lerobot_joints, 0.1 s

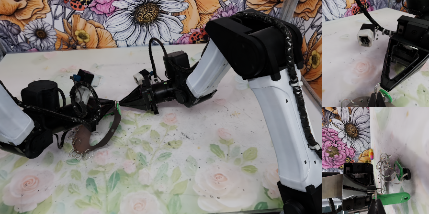R joints 26 132 64 41 -67 68, 349 46 54, -11 98 -18, 0 -18 -98, 1. L joints -22 110 24 68 28 4, 341 86 59, 62 -73 -28, -75 -66 7, 3. Camera -137 -39 512, 71 -3 -71, -6 -100 -2
{"right_j1.pos": 26.3, "right_j2.pos": 132.1, "right_j3.pos": 64.4, "right_j4.pos": 41.4, "right_j5.pos": -67.3, "right_j6.pos": 67.7, "right_grip.pos": 2, "left_j1.pos": -21.6, "left_j2.pos": 109.6, "left_j3.pos": 23.7, "left_j4.pos": 67.7, "left_j5.pos": 27.5, "left_j6.pos": 3.8, "left_grip.pos": 3}

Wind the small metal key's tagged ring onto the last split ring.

{"right_j1.pos": 27.6, "right_j2.pos": 131.6, "right_j3.pos": 69.1, "right_j4.pos": 23.8, "right_j5.pos": -67.1, "right_j6.pos": 53.8, "right_grip.pos": 0, "left_j1.pos": -22.5, "left_j2.pos": 105.2, "left_j3.pos": 22.2, "left_j4.pos": 59.3, "left_j5.pos": 23.8, "left_j6.pos": 2.7, "left_grip.pos": 0}
